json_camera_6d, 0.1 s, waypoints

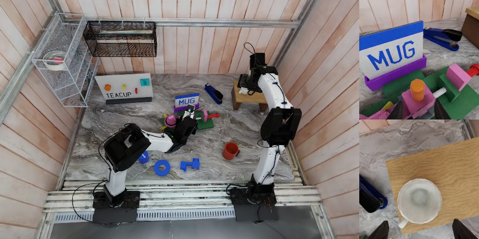R 357 -173 1033, 12 5 99, 96 25 -13, 76. L 54 -13 1009, 28 -55 79, 95 28 -14, 36. Camera 950, 2 -54 -84
{"right": {"position": [0.357, -0.173, 1.033], "rotation": [0.252, -0.967, 0.022, 0.960, 0.247, -0.133], "gripper": 0.076}, "left": {"position": [0.054, -0.013, 1.009], "rotation": [0.149, -0.788, -0.598, 0.950, 0.283, -0.136], "gripper": 0.036}}

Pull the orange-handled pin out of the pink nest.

{"right": {"position": [0.358, -0.173, 1.032], "rotation": [0.256, -0.966, 0.029, 0.959, 0.250, -0.135], "gripper": 0.077}, "left": {"position": [0.057, -0.022, 1.013], "rotation": [0.144, -0.783, -0.605, 0.950, 0.281, -0.137], "gripper": 0.035}}
